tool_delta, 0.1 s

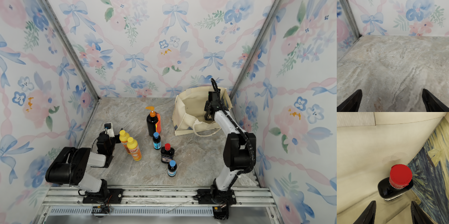R 306 694 620, 32 62 72, 94 -8 -35, 48. L -349 795 489, -9 29 95, 100 2 9, 92. Camera 889, 1 78 63, 100 -1 0

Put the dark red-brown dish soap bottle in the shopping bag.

R506486446512496492501 L500500500
